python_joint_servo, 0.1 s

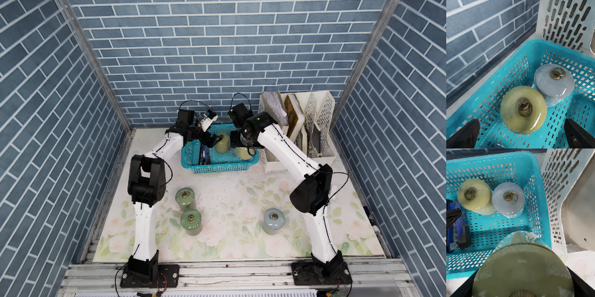R joints 34 126 134 -74 18 33, 445 -62 211, 48 -2 -88, -5 -100 0, 82. L joints -13 129 108 -18 34 23, 568 78 149, 50 -68 -54, -80 -60 1, 89. Camera -125 29 883, 63 1 -78, -1 -100 -2
right.servo_j([0.595, 2.194, 2.345, -1.288, 0.320, 0.581])
right.gripper.move(0.082)
left.servo_j([-0.224, 2.252, 1.884, -0.307, 0.585, 0.406])
left.gripper.move(0.089)

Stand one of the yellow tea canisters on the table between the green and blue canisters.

right.servo_j([0.638, 2.064, 2.220, -1.247, 0.338, 0.544])
right.gripper.move(0.066)
left.servo_j([-0.240, 2.357, 2.029, -0.375, 0.665, 0.460])
left.gripper.move(0.090)
